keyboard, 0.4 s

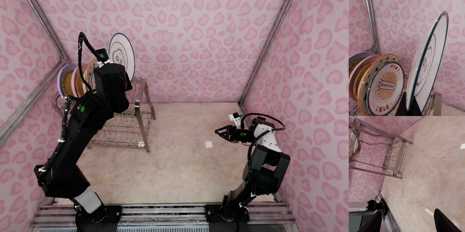R 231 687 455, -84 39 38, 50 82 26, 69. L -229 336 487, -36 10 93, 93 -7 37, 5. Camera 890, -1 77 64, 100 1 0

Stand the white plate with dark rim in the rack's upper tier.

L> a28 f22 w11 k5 q4 j6 x5
